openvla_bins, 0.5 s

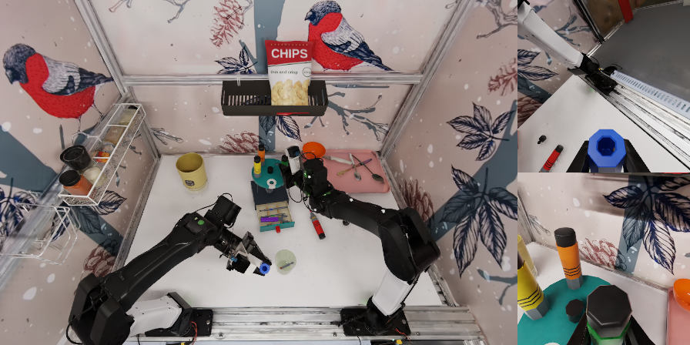R 96 -29 894, -46 -48 74, 87 -40 28, 26. L 15 256 652, 83 56 3, -55 83 -8, 26. Camera 885, 0 -65 -76

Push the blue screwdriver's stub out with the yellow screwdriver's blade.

129 122 133 128 128 128 0 128 128 128 128 128 128 0
